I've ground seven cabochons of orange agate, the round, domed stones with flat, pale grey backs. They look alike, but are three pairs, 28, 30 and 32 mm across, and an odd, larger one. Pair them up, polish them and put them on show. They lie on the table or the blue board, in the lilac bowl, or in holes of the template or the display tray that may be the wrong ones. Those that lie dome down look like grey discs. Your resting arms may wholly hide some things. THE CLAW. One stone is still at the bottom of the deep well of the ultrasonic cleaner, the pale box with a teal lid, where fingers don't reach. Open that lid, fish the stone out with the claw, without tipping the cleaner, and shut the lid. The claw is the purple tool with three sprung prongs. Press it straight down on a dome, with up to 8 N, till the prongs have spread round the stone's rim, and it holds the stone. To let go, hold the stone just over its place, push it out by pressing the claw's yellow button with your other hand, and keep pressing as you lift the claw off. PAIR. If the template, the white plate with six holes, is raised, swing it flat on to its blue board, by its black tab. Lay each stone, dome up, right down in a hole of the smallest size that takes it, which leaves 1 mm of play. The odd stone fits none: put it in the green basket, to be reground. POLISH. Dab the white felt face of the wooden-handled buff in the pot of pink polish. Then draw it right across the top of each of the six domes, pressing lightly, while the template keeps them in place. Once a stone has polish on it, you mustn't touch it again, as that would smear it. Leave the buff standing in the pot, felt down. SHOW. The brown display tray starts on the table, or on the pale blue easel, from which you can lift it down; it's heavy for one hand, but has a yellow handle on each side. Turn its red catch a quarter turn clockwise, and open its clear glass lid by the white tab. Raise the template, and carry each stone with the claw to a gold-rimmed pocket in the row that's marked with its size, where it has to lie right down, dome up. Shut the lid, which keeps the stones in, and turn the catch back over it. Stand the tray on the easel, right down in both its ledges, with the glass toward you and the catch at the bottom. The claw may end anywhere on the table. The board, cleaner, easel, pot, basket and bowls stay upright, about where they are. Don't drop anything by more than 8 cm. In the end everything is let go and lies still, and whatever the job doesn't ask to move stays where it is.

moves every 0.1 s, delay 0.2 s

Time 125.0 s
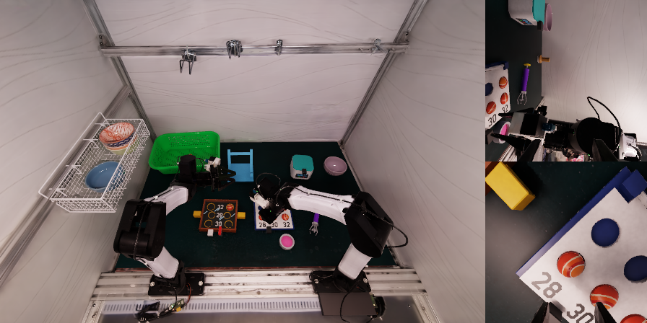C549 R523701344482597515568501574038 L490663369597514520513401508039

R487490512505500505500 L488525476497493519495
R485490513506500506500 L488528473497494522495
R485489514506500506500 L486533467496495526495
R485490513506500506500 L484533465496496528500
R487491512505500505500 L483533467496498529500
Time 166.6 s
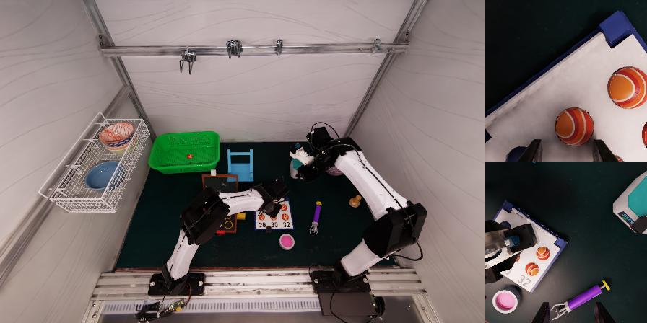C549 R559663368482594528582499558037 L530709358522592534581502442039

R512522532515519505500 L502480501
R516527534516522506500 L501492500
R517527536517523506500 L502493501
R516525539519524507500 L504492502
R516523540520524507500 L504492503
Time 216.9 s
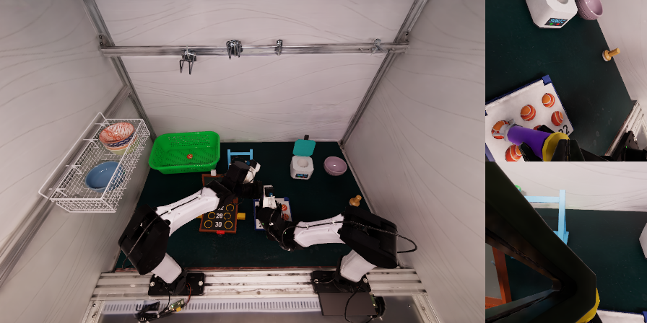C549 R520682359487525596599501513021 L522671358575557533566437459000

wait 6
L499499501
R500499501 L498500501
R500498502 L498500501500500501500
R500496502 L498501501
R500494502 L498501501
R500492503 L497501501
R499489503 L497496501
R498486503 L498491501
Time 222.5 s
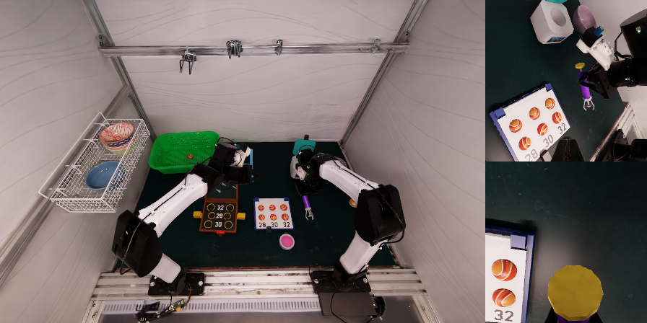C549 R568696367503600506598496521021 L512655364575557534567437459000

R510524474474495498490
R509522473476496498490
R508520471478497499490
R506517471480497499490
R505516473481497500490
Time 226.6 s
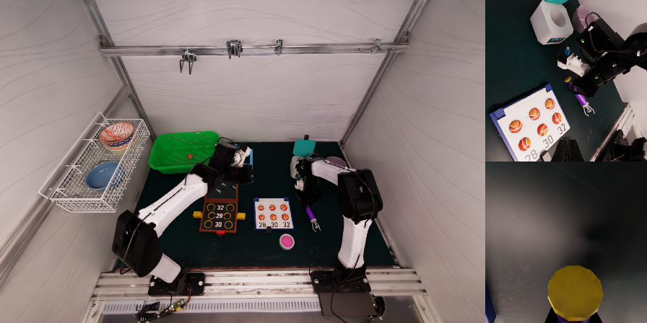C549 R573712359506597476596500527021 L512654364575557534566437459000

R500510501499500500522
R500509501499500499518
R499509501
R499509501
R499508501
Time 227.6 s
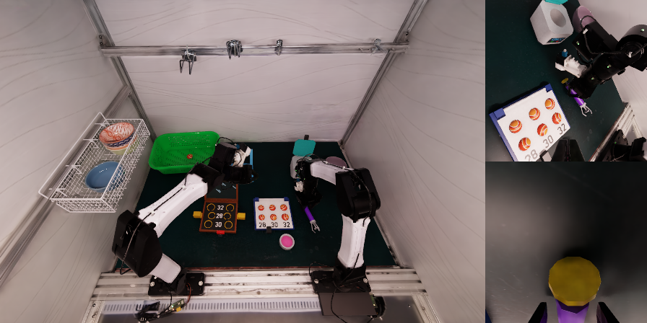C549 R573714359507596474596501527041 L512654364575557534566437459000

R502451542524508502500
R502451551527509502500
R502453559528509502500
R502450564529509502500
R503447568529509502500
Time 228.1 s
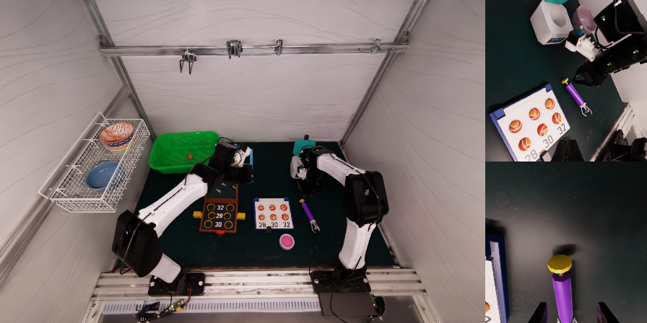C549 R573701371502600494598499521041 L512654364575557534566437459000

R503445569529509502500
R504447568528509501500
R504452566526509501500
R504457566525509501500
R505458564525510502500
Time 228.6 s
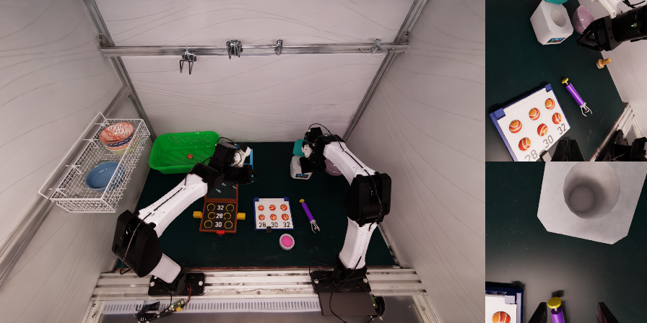C549 R573682394500596527599497511041 L512654364575557534566437459000

R505456563526510502500
R505457558527510502500
R504457555527510502500
R504463547525509502500
R503467541523508502500
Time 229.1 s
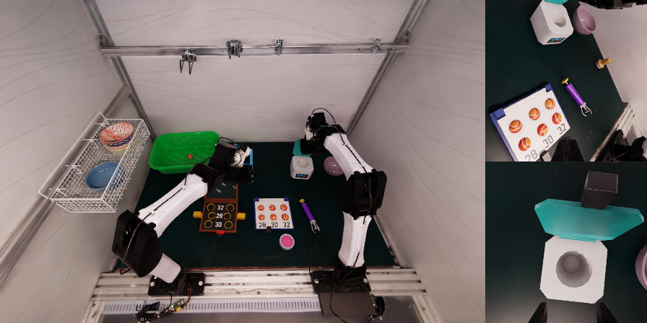C549 R574669416501585552600498500041 L512654364575557534566437459000

R503471535520507501500
R503475529517506501500
R504481525514505501500
R505484522512504501500
R507486521511503501500
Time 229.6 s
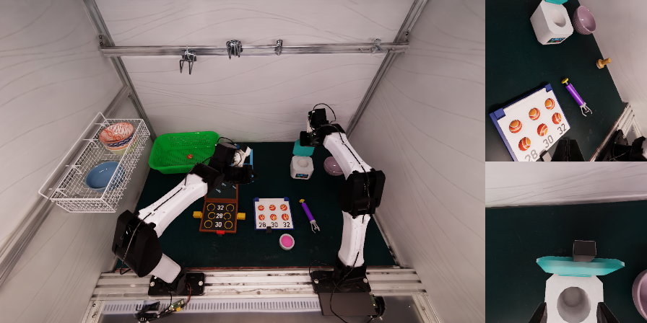C549 R575664425503576565600500495041 L512654364575557534566437459000

R508488521510504501500
R507489518509503501500
R505490517508503500500
R504489516508502500500
R503487515508502500500
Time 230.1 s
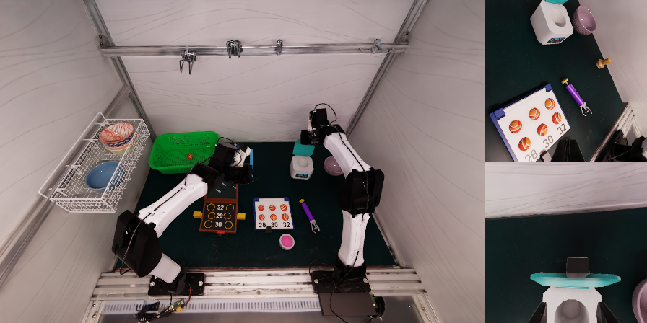C549 R576665428504574567600501493041 L512654364575557534566437459000

R504485514508502500500
R503483513508502500500
R503482512509502500500
R502482512509502500500
R502482512508502500500
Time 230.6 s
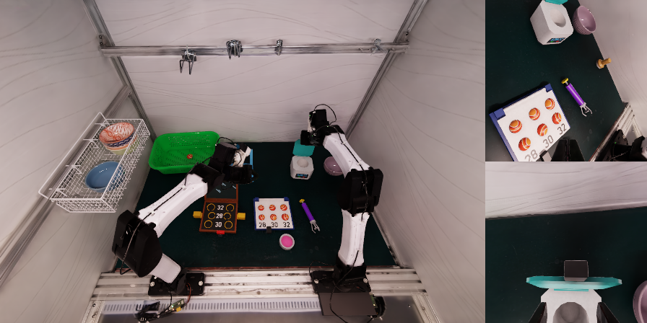C549 R577666429504574567600500493041 L512654364575557534566437459000

R502485510507501500500
R502488507505501500500
R501494504503501500500
R501497501
hold
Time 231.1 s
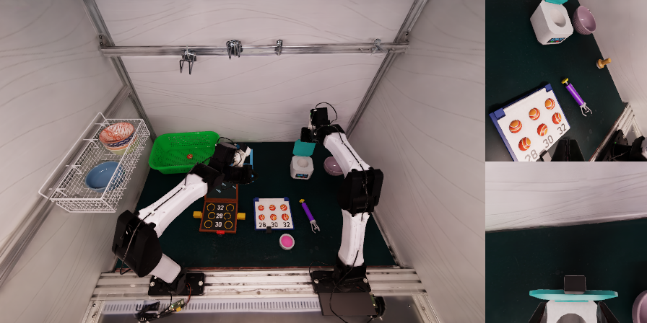C549 R577663431505570571600501492041 L512654364575557534566437459000

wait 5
R501505504
R502509507
R502513510498500500500
R502515509
R502515508
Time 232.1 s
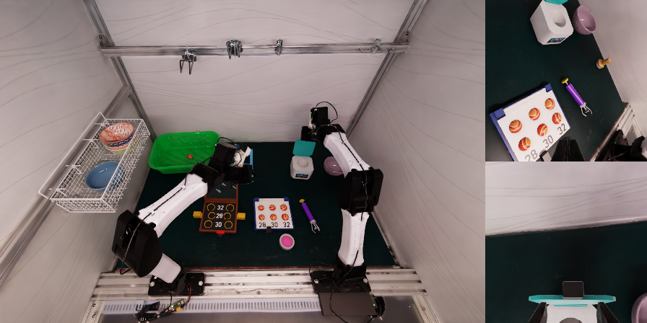C549 R578662433506569572600501491041 L512654364575557534566437459000

R501514504
R501513504
R500512505
R500513505
R500512505
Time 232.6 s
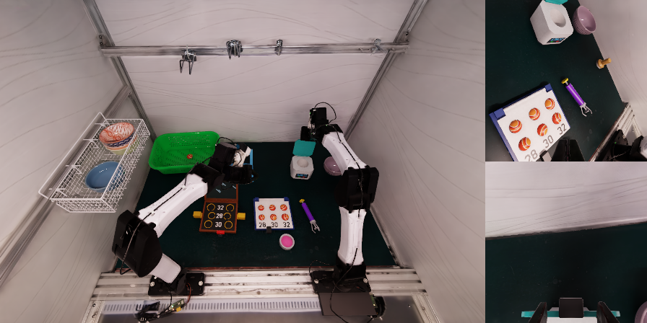C549 R579665436506569572600501490041 L512654364575557534566437459000

R500510503
R500507502
R499506501
R499506500
R499506500
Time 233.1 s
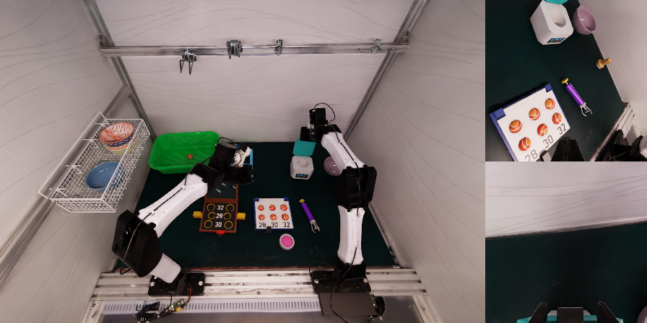C549 R579667437507570571599501490041 L512654364575557534566437459000

R499506500
R499505500
R499505500
R499503500
R498501500
R499501500
hold
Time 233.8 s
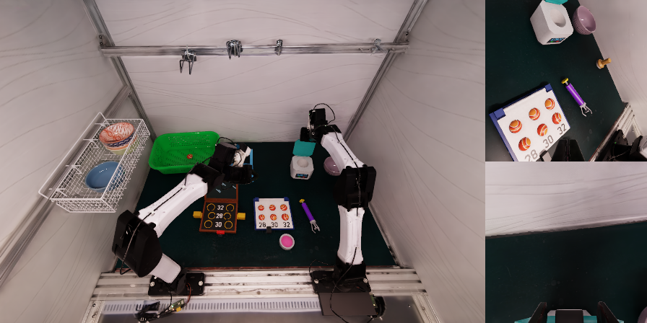C549 R579668438506570571600501490041 L512654364575557534566437459000

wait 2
R500500499500501500495
R500500499500501500495
R500500499500501500495
R500500500500500501495
R500500500500500501495
R500500500500500500495
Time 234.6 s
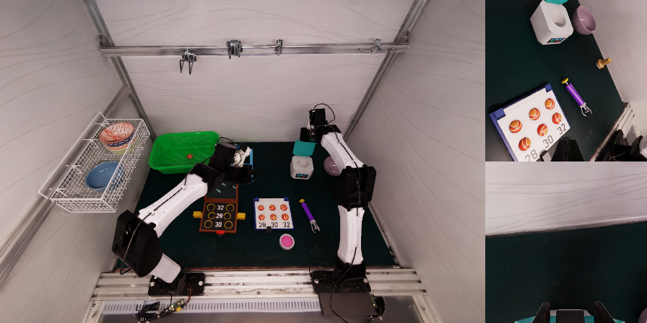C549 R579668438506570571600501491035 L512654364575557534566437459000

R500500499500500500495
R500500499500500500495
R500500499500500500495
R500500499500500500495
R500500500500500500495
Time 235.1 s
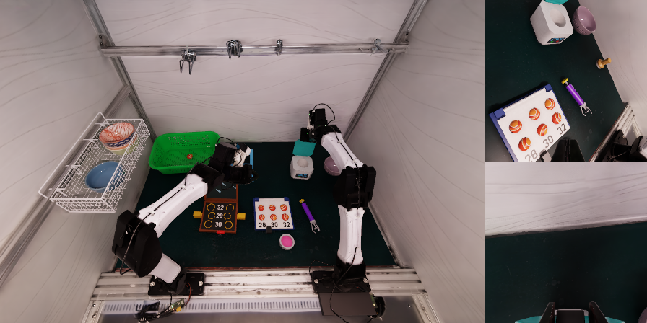C549 R579668438506570571600501491027 L512654364575557534566437459000

R500499500500500500495
R500499500500500500495
R500499500500500500495
R500499500500501500495
R500499500500501500495
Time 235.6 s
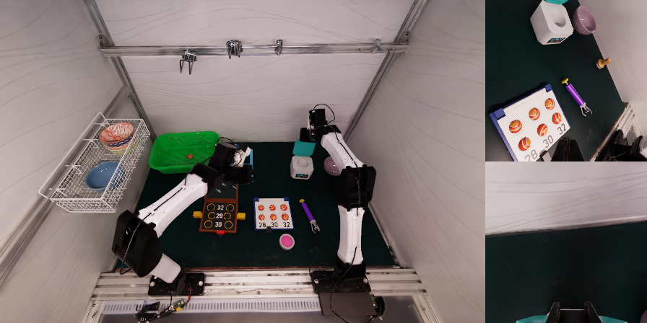C549 R579669437505571571600501491020 L512654364575557534566437459000

R501499500500501500508
R499494493503501500500
R497489487505501501500
R496489473505501501500
R497490461503502501500
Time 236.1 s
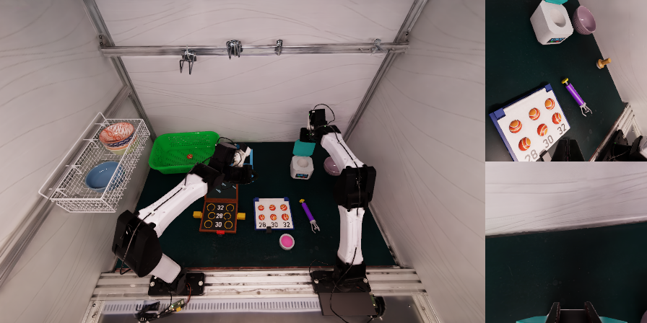C549 R579669437505569572600501491020 L512654364575557534566437459000

R496496452
R496501452
R496507456502502501500
R496512458502502501500
R496518462503502501500
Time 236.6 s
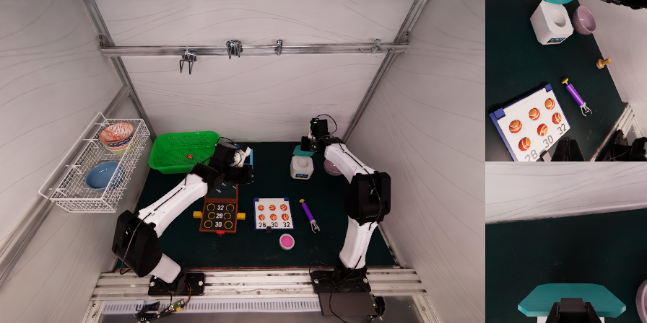C549 R577670421505567574600502491021 L512654364575557534566437459000

R496523466502501501500
R496529471
R496533474
R497526482
R497528486
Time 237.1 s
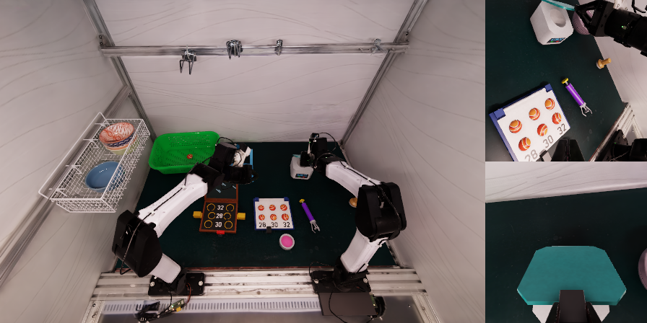C549 R576680408506565576600502491020 L512654364575557534566437459000

R498524490499501502500
R498524491
R498522492498500501500
R499522493
R499522493497500500500
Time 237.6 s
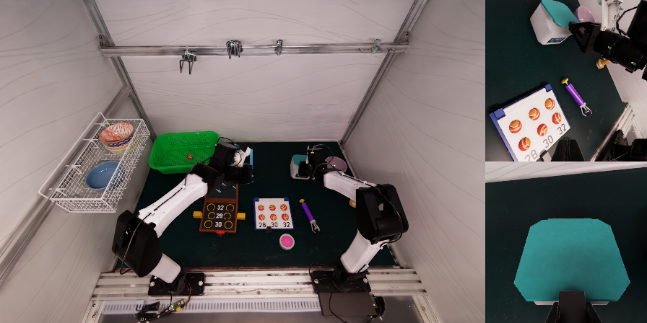C549 R575688403506566575600502491020 L512654364575557534566437459000

R499523493496500500500
R499522493495500500500
R499521493495500500500
R500519493495500500500
R500520492495500500500
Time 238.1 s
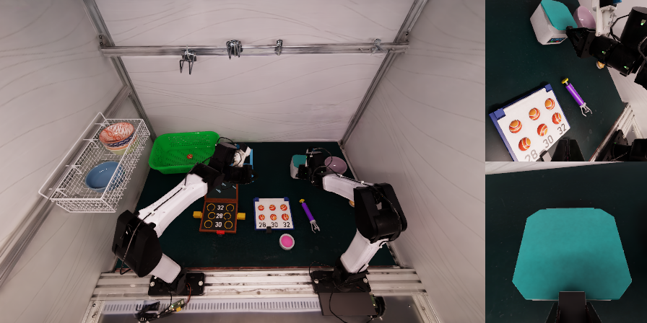C549 R575692402506567574600502491020 L512654364575557534566437459000

R500520492495500500500
R500520491495500500500
R500518491494500500500
R500516492495500500518
R500515492495500500518
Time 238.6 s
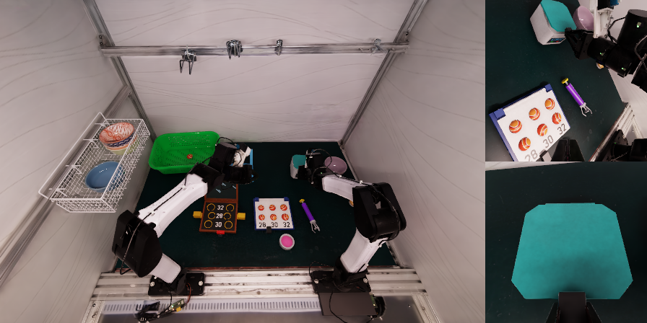C549 R575694402506567574600502491020 L512654364575557534566437459000

R500514492495500500511
R500510493496500500500
R500508495
R499505497
R499503498
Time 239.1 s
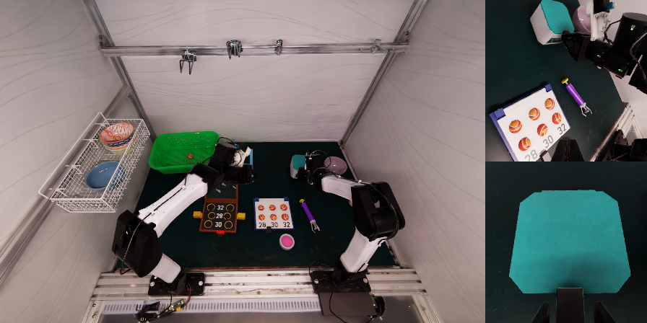C549 R576697401506570572600501490037 L512654364575557534566437459000

hold
hold
hold
R499498501
hold
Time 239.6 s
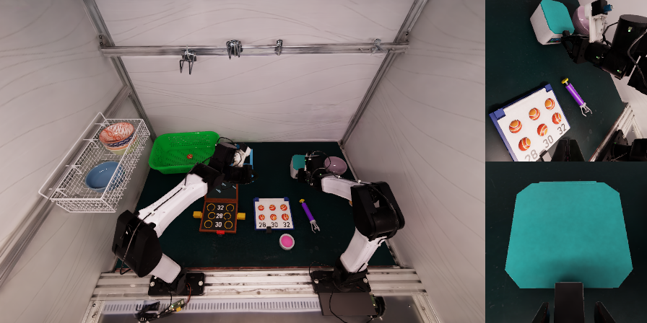C549 R575698400506571570600501490037 L512654364575557534566437459000

hold
hold
hold
R499498501
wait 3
R499489495
R499478490
R503465482501501500500
R508452477502503501500
R522463477501506501500
R535483478498509500500
R544502478495511500500
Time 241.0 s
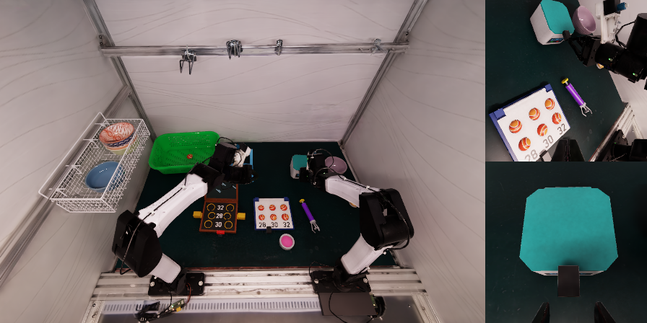C549 R575689395505571571600502491037 L512654364575557534566437459000

R537510481494509500500
R535506481496507500505
R535500483499506501505
R540498482500506501500
R532497486500505500500
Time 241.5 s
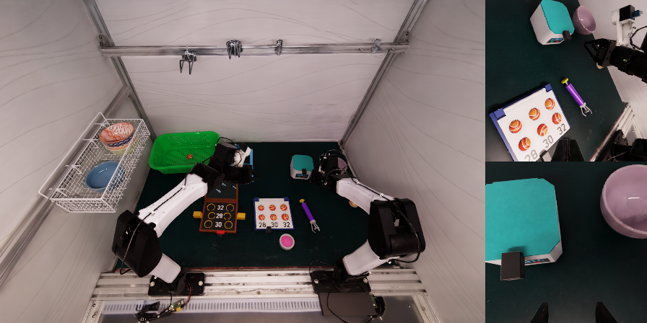C549 R589689389513574566598501479040 L512654364575557534566437459000

R531498486500503499500
R532500485499503499500
R539501482499504500500
R531498486500503499500
R529498486499502499500
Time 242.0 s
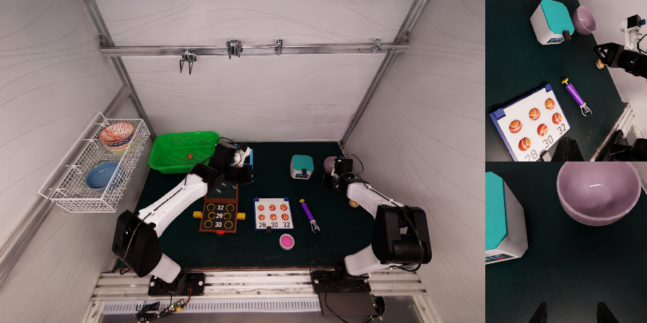C549 R603691383518576563595502470041 L512654364575557534566437459000

R530499485499502499500
R534500484499503500500
R539501481498505500500
R535501482498504500500
R526500486
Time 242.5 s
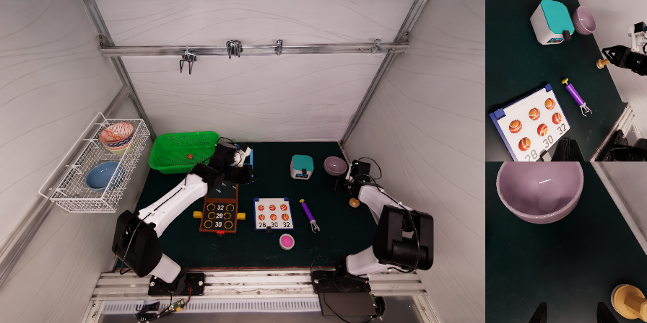C549 R619693377523578558592502460041 L512654364575557534566437459000

R522501488499502499500
R518501490499502499500
R517502490498502499500
R514502492
R511505493498501500500
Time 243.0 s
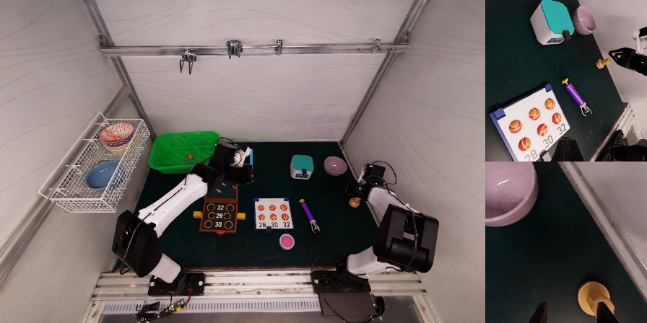C549 R629693373527579556589502455041 L512654364575557534566437459000

R508506495
R508508496
R508508496
R507507497
R506507497
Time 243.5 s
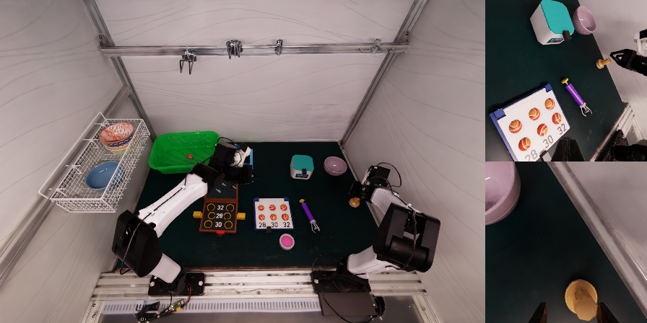C549 R632695371527580554588501453041 L512654364575557534566437459000

R505508497
R504507498
R504505499
R503502500
R503501500
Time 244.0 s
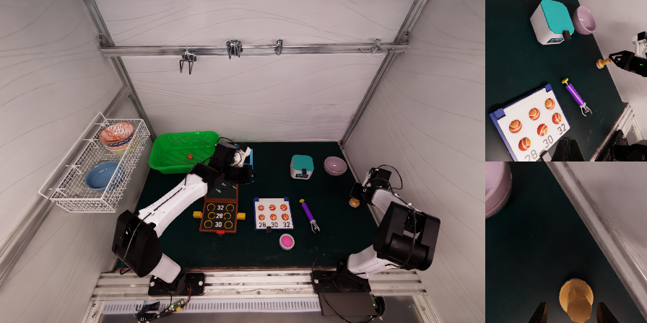C549 R633697371527580553588501453041 L512654364575557534566437459000

R503501499
R503501499
R502501499
hold
hold
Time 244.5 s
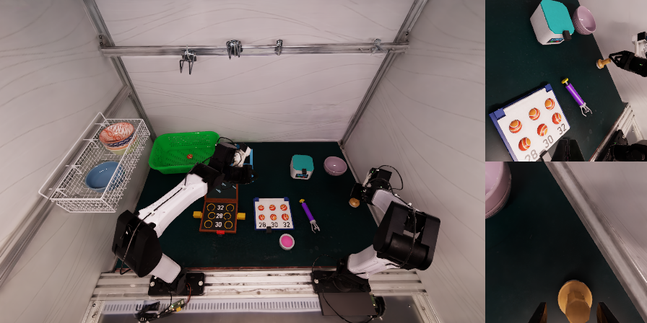C549 R634697370527580554589501454041 L512654364575557534566437459000

hold
hold
R502508498494501503500
R503516496488501506500
R503520496489501506500
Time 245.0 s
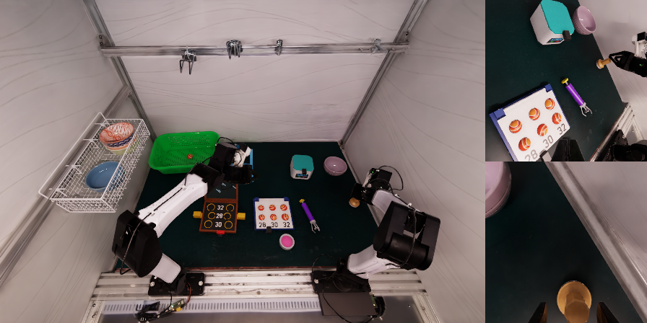C549 R634697370527580554589501454041 L512654364575557534566437459000

R501516497493500504500
R499511497496500502500
R499507499
R499508499
R500508500
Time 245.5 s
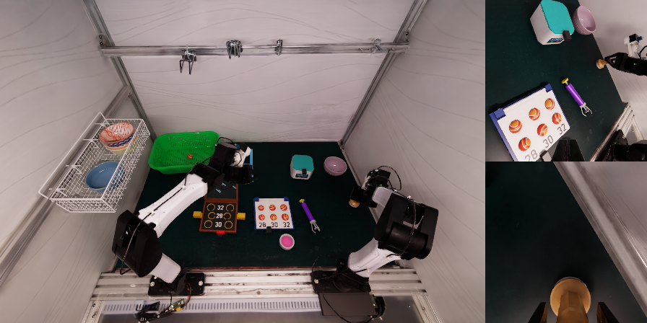C549 R635704369523586546588501453041 L512654364575557534566437459000

R500509500
R499509500
R499508500
R500507500
R500504501
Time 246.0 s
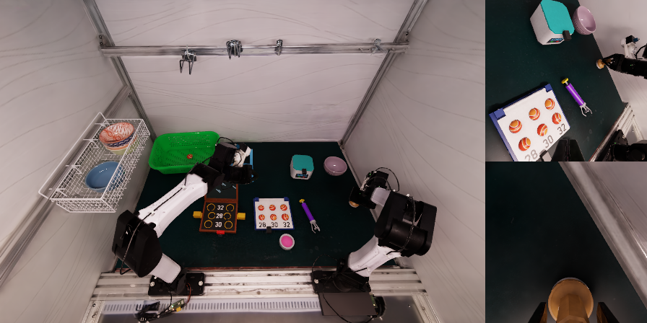C549 R635707369523587545588501453041 L512654364575557534566437459000

R500503500
hold
hold
R499502499
R499502499
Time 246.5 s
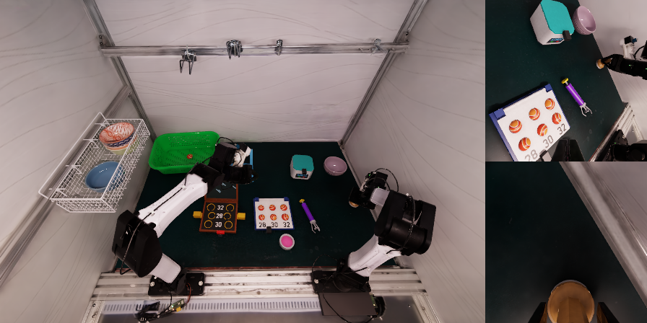C549 R635708370523586545589501453041 L512654364575557534566437459000

R499502499
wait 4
R500500499500500500460
R500500499500500500460
R500489499500500500478
R500476499500500500478
R489467495500493500478
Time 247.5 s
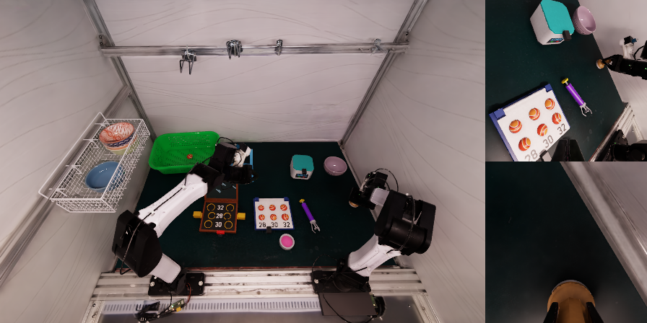C549 R635709370523586545589501453023 L512654364575557534566437459000

R479458492501487500490
R482462496503487499490
R475470493503484499490
R466480489501481500490
R465485489501481500490
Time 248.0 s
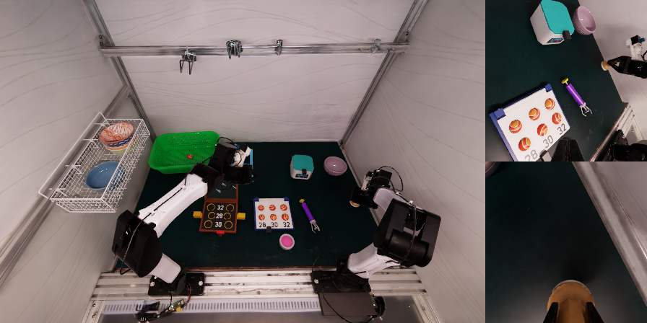C549 R631700366519587546592500462023 L512654364575557534566437459000

R461486486501481500490
R460488484502481500490
R456489482502480501490
R455488481502480501490
R455489481502480501490
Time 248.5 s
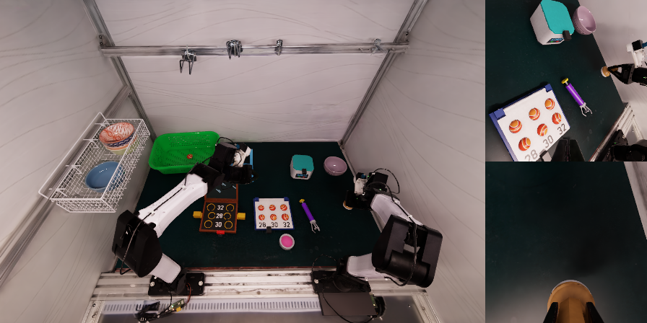C549 R616697359508587548599500483023 L512654364575557534566437459000

R454491480501481501490
R465493484501485501490
R466494484501486501490
R464494483501486501490
R457494480501484501490
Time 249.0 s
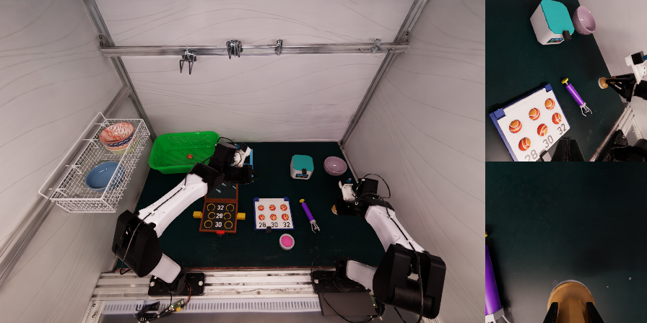C549 R602695353498587549600500504023 L512654364575557534566437459000

R466494484501488501490
R468495483501489501490
R466496481500489501490
R461496478500487501490
R472496483500491501490
